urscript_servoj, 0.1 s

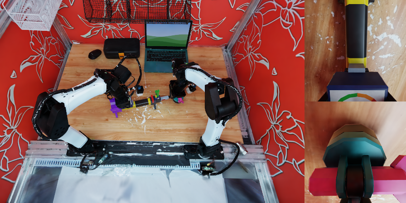R joints 21 107 75 -56 -14 97, 303 -145 51, -7 25 -97, -97 -24 0, 12. L joints -34 89 65 -55 9 41, 238 105 97, 6 -24 -97, -97 -25 0, 60. Camera -154 -33 869, 46 0 -89, 2 -100 1
servoj([0.3660, 1.8636, 1.3076, -0.9754, -0.2520, 1.6893]) # right
rq_move(222) # right
servoj([-0.5925, 1.5561, 1.1417, -0.9602, 0.1651, 0.7089]) # left
rq_move(96) # left

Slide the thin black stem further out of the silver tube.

servoj([0.3103, 1.8516, 1.3430, -1.0373, -0.2524, 1.6297]) # right
rq_move(242) # right
servoj([-0.5923, 1.5493, 1.1836, -1.0091, 0.1647, 0.7091]) # left
rq_move(113) # left
